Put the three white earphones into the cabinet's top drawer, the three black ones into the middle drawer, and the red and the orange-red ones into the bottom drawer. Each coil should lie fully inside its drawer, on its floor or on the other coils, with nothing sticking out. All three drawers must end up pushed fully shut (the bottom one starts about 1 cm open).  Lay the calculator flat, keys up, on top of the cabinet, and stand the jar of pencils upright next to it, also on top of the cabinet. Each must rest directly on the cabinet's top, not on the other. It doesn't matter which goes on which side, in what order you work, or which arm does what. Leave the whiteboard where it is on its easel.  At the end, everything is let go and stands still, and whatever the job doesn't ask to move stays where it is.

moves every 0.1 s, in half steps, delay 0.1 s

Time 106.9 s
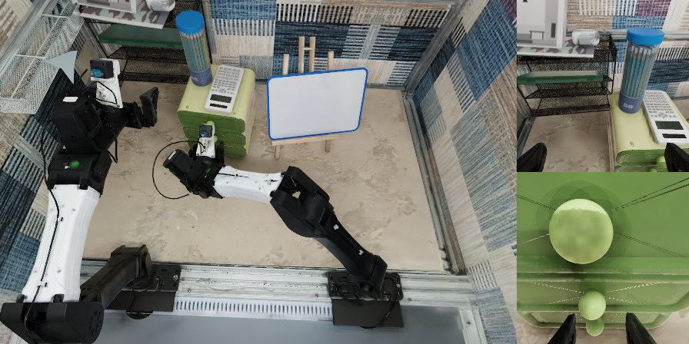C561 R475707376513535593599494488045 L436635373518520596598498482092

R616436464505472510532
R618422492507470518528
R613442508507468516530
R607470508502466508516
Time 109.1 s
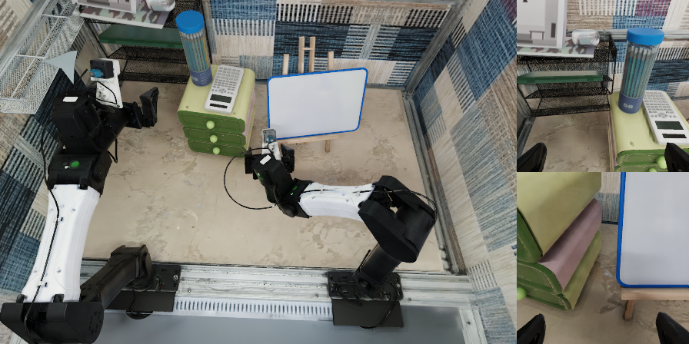C561 R511696372487535593599499514092 L436635373518520596598498482092

hold
hold
hold
hold
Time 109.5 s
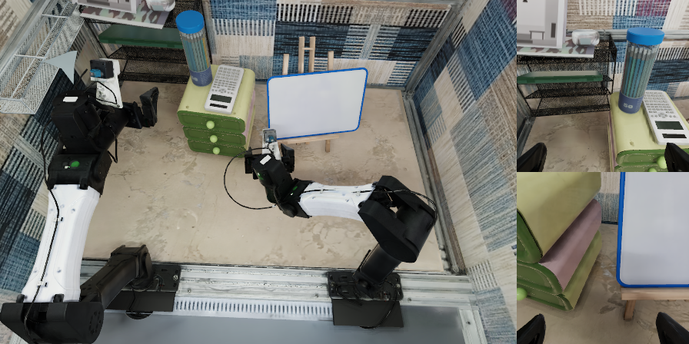C561 R511696372487535593599500514092 L436635373518520596598498482092

hold
hold
hold
hold
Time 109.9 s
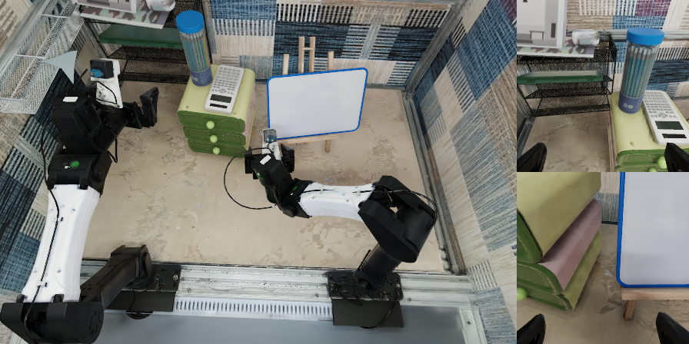C561 R511696372487535593599500514092 L436635373518520596598498482092

hold
hold
hold
hold
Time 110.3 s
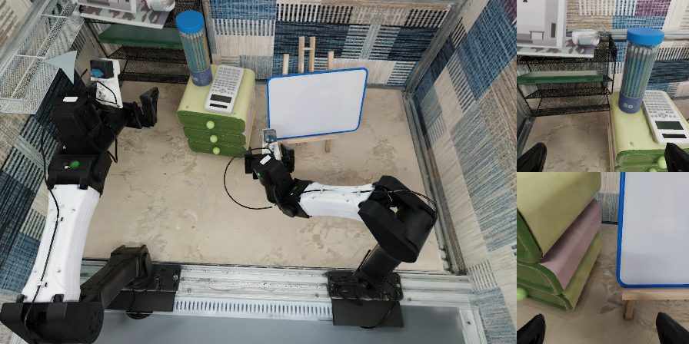C561 R511696372487535593599500514092 L436635373518520596598498482092

done
